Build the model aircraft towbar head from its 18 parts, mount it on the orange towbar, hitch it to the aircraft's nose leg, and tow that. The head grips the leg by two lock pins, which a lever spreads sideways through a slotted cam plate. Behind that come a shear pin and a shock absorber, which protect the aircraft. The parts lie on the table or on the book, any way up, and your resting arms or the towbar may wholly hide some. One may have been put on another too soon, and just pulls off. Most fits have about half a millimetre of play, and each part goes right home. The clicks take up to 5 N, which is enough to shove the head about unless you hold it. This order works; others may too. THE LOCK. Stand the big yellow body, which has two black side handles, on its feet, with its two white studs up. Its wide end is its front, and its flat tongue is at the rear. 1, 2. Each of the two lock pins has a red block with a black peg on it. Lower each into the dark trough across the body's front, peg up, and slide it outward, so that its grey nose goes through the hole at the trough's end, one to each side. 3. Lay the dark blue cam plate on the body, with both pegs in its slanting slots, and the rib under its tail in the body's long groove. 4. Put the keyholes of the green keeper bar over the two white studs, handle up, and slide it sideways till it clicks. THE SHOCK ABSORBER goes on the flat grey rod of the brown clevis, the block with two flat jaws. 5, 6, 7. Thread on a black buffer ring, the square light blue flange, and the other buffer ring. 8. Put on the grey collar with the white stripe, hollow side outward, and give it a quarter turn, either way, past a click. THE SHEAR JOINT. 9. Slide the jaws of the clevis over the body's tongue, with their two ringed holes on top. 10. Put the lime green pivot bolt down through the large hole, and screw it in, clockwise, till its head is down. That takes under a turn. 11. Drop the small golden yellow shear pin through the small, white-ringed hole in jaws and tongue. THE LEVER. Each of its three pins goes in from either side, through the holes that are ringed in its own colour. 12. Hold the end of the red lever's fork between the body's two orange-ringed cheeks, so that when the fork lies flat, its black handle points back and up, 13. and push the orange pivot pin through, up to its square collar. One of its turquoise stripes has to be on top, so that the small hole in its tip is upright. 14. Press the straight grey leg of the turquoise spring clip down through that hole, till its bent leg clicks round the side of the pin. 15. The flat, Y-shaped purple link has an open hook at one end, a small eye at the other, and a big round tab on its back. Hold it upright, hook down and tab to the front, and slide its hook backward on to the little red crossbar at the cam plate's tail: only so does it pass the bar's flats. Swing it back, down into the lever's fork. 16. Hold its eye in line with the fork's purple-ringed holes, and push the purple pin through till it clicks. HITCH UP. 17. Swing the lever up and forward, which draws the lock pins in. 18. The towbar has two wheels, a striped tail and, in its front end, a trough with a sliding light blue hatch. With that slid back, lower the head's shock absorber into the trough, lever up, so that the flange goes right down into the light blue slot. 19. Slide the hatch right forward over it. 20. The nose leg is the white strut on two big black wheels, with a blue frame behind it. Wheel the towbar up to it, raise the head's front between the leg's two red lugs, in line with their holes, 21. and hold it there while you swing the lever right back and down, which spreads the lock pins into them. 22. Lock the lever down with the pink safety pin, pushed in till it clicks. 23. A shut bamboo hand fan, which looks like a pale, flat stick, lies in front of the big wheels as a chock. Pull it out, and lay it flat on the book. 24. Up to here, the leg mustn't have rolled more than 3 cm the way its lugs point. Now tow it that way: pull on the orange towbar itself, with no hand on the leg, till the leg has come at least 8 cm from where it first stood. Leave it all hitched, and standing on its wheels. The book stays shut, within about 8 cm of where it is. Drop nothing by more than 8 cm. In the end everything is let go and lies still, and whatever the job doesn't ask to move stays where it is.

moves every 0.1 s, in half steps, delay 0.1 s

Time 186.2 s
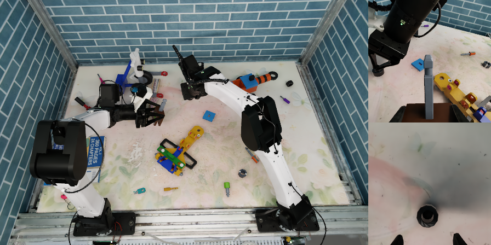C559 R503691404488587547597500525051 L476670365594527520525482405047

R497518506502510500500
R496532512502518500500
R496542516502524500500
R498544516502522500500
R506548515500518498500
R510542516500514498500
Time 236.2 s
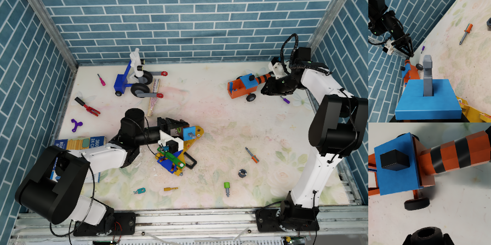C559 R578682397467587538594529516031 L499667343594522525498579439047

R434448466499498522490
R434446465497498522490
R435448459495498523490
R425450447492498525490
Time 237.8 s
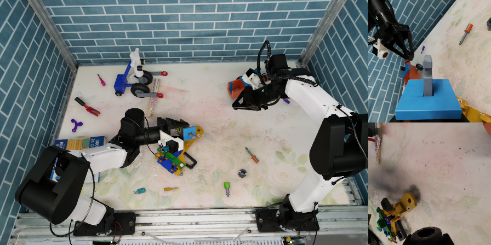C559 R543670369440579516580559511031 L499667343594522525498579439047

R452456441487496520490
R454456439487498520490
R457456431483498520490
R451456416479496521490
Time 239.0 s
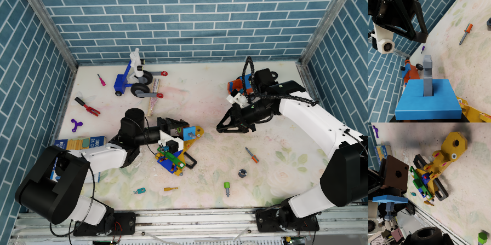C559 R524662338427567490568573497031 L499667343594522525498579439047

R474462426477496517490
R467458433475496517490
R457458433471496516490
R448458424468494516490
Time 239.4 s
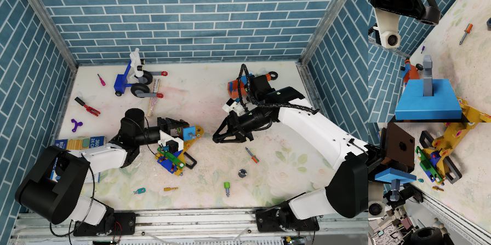C559 R519659328425562479565575490031 L499667343594522525498579439047

R444462454476496515490
R447468491484500514490
R449474517492504511490
R451476530498504512490
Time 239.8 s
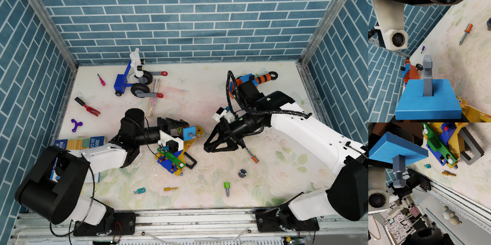C559 R512658324424559472564575483030 L499667343594522525498579439047

R460472529502502512490
R468476526505502511490
R474480525505500511490
R477486521503500510490
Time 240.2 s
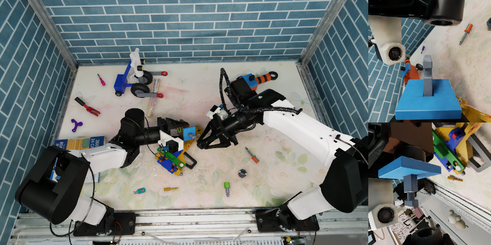C559 R508658327423558473563575482030 L499667343594522525498579439047

R479488519503500510490
R479486519505500511490
R479484517505498511490
R479484517505498511490
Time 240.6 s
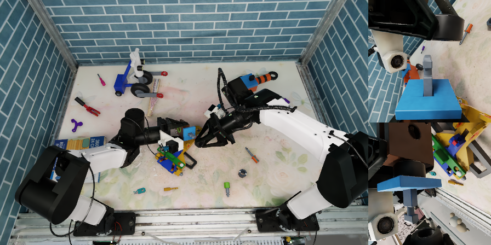C559 R507661329423558473563575482030 L499667343594522525498579439047

R482482514505498509490
R484478510505498511490
R487474508505498511490
R489474509505500511490
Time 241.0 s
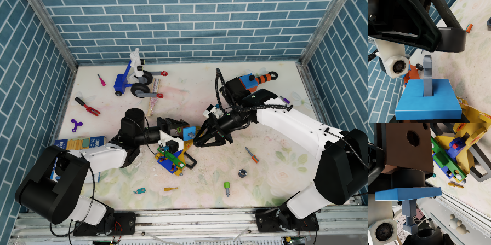C559 R506661329423558473563575482030 L499667343594522525498579439047

R489474509505500509490
R489474507505498509490
R491476505505498509490
R494482503503498506490
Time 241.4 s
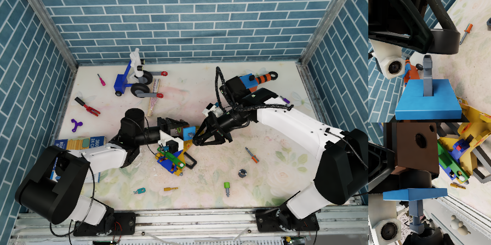C559 R505659330422556474561577483030 L499667343594522525498579439047

R498492500
R500496498
hold
hold
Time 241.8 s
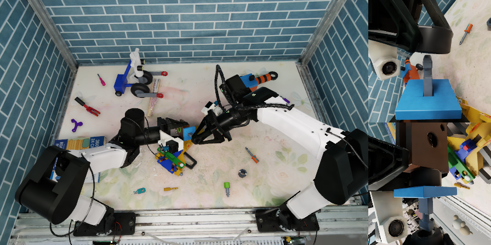C559 R504658330421555473560578483030 L499667343594522525498579439047

hold
R501498504498502498490
R505498507495502495490
R505498509491504493490
R507504507488504488490
R508514503488504488490
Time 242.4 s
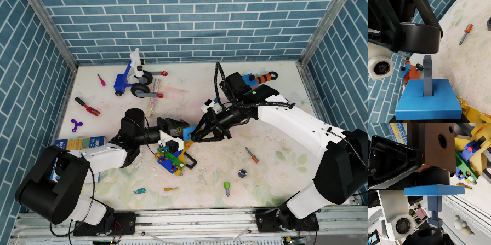C559 R504656332421555474560578483030 L499667343594522525498579439047

R510516499488502488490
R510518499491504491490
R508516501493502491490
R508516501495502493490
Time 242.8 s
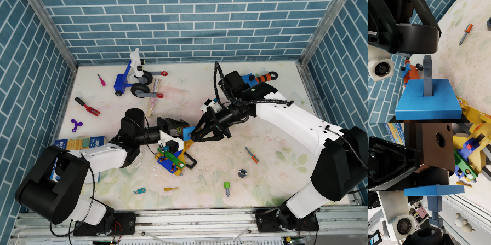C559 R504656331422556472561577481030 L499667343594522525498579439047

R508514501495502493490
R506510501497502495490
R506506503
R504504503
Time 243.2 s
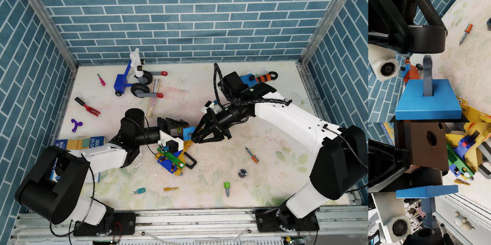C559 R504657331423557471563575479030 L499667343594522525498579439047

R504504503
R502502502
hold
hold
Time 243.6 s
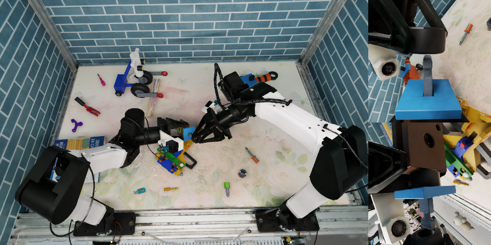C559 R505658331423557471563574479030 L499667343594522525498579439047

hold
R500504500501502496490
R498504498499502494490
R498504498
R497502495
R497500495
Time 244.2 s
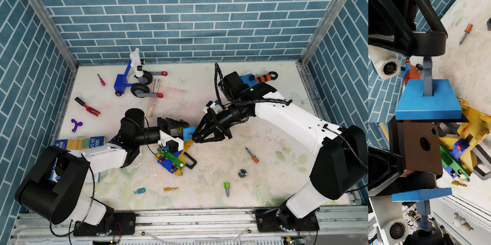C559 R505658332424559472565573478030 L499667343594522525498579439047

R497498495
R497498495
R496498497
R498498498
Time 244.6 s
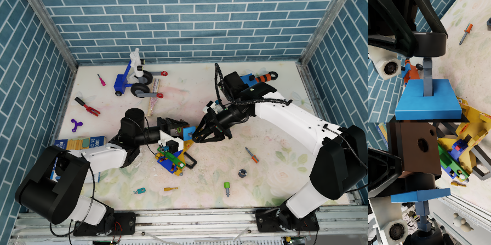C559 R505659332424559472565572477030 L499667343594522525498579439047

R498498498
R498498498
R498498498
R498498498
R498498500
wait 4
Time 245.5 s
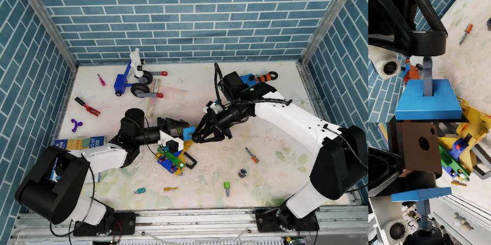C559 R505658331425559472565572477030 L499667343594522525498579439047

hold
R498500500
R496500499498502500490
R496502499
R498502502
R497502506
R497502506
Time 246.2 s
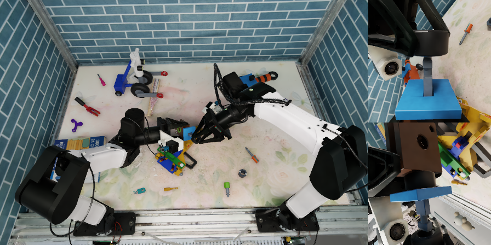C559 R505658331425559472565572476030 L499667343594522525498579439047

R497504508
R497502508
R497502508
R497500510
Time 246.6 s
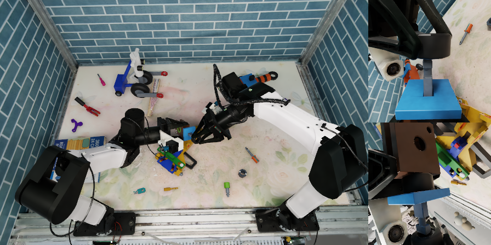C559 R505659331425559471566571475030 L499667343594522525498579439047

R494500515508500503490
R493500521510502503490
R495500520510502503490
R497502518508502501490
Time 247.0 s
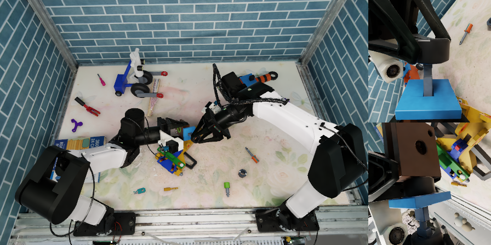C559 R504659332425560472565572476030 L499667343594522525498579439047

R500504514506502499490
R500504512
R501504508
R499502508504500501490
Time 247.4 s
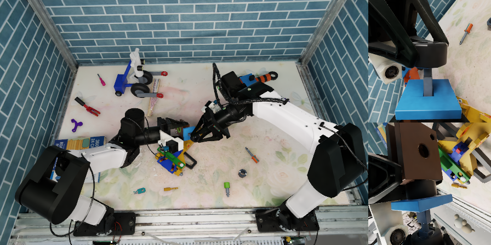C559 R504659333425560472566572477030 L499667343594522525498579439047

R497500508
R497500504502500502490
R500500500500500502490
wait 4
R495504505
R490508511500502500490
R490508511
R488508514
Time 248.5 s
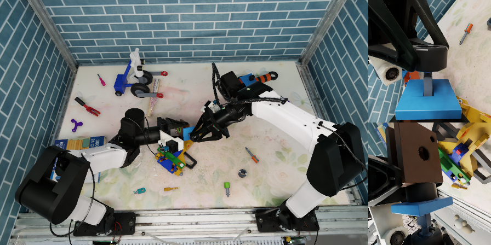C559 R503660333425560472566572476030 L499667343594522525498579439047

R488508516500502500490
R487508518
R487508518
R488508516500502498490
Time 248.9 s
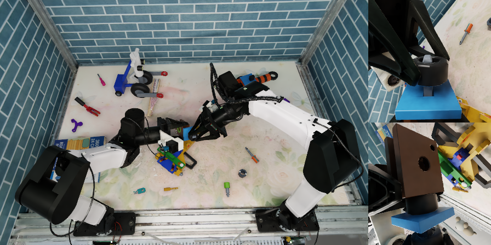C559 R502662335425560472566571475030 L499667343594522525498579439047

R488508516
R490504515
R494502511
R495500507
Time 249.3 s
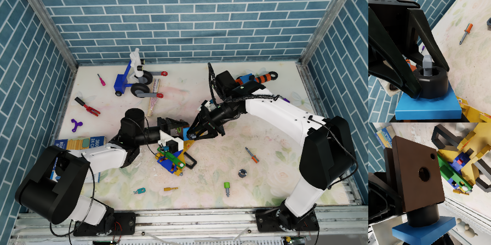C559 R501663336425560472566571474030 L499667343594522525498579439047

R497500508
R497500508
R497500508
R497500506
R497500506
R497500506
R497500506
R497500504
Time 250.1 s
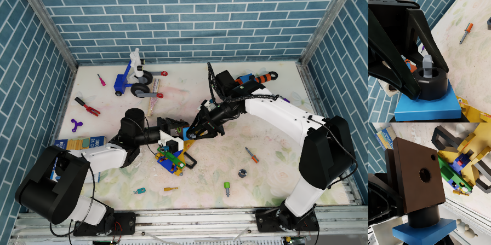C559 R501663337425560472566570474030 L499667343594522526498579439047

R497500504
R497500504
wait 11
R500500502500500500514
R500500502500500500510
R500500502500500500507
